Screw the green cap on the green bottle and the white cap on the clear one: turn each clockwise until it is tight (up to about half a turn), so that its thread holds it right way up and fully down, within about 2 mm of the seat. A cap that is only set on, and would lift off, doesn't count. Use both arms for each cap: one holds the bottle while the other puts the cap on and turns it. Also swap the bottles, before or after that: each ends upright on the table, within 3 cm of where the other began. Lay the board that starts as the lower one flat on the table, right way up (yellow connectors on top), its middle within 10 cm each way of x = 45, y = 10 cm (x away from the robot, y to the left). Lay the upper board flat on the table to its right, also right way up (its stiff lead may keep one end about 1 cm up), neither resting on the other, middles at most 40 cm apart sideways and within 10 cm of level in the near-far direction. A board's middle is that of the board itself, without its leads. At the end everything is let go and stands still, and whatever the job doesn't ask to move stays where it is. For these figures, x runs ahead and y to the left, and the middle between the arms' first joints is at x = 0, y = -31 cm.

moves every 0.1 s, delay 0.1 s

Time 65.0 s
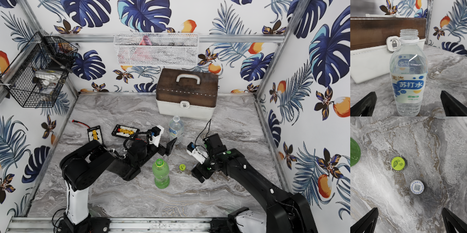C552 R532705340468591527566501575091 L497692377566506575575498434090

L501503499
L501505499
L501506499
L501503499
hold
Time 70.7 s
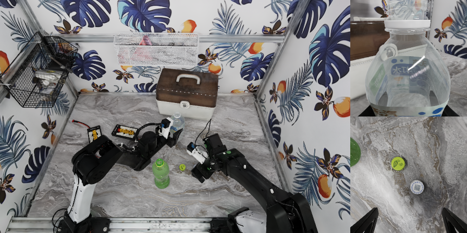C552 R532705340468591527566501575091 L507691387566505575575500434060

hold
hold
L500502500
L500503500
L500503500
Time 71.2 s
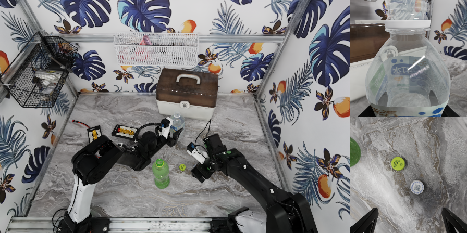C552 R532705340468591527566501575091 L507690387566503575575500434060

L501503500
R500502502499493496460 L496503498504503505490
R499504503498485493460 L491502497509507509490
R498508505496475487475 L485505494515511514490
R499512503494468483500 L479510493520514519490
R501514501493462479500 L480512491521514519490
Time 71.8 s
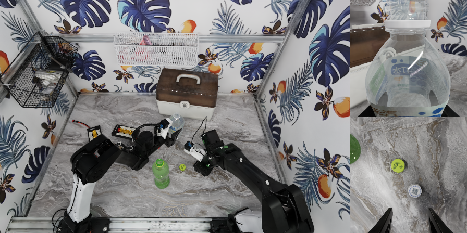C552 R531705343471593522555498583049 L505690387571502571570510429060

R502515499492458478500 L484511489522515518490
R502515497492456477500 L493509488516512513490
R504516496491456477500 L498510489510508509490
R506515494492461479500 L500511491504505506490
R508513492492466481500 L499514493501503505490
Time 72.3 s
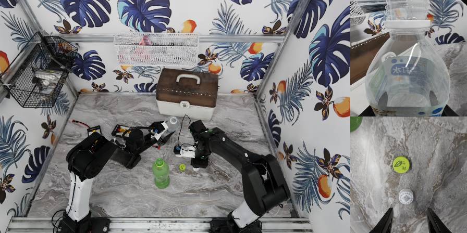C552 R528708348486599507511494599048 L500690386579499561558534426060

R509510490493476486500 L498515495499502504490
R509507489494485490500 L497515496498501504490
R509506489494492493500 L497513498498500503490
R507506489495495494500 L498510500
R506505490495496495500 L498508501
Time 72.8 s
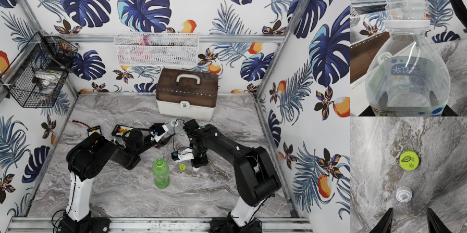C552 R529710349496600504488496599048 L500691384581500559555537425060

R505506490495497496500 L499507501
R504505491495497497500 L499505501
R503504493497498498500 L500503501
R502502496
R501501498
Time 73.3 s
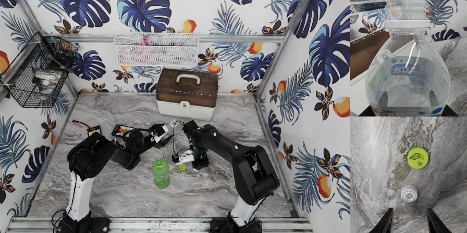C552 R530711347500600500485500599048 L500693384580502559555537425060

R501501498
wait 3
R500506499
R500511499
R500515500
R499517502
R498516504
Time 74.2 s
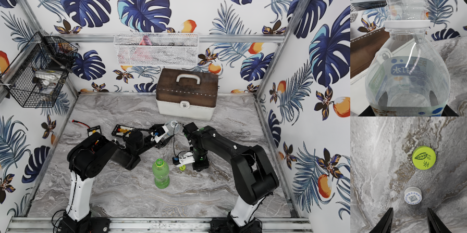C552 R531714345501600498485502599048 L500693384580502559554537425060

R498513505
R498512505
R498511505
R498509504
R498509504
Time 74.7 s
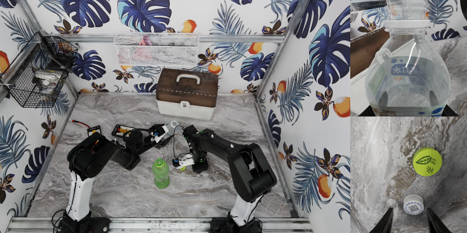C552 R531718345501600498485502599048 L500693384580502559554537425060

R499509504
R499508503
R499506503
R499503503
R499503503
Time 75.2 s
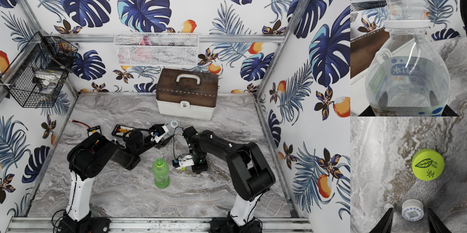C552 R531720346500600499484501599048 L500693384580502559554537425060

R500503502
R500503501
hold
hold
hold
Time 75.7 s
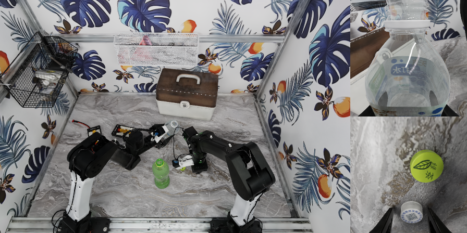C552 R530721346500600499484501599048 L500693384580502559554537425060

hold
hold
R501500500499501500495
R500500500499501500495
R500499500500500500494
R499498500500500500494
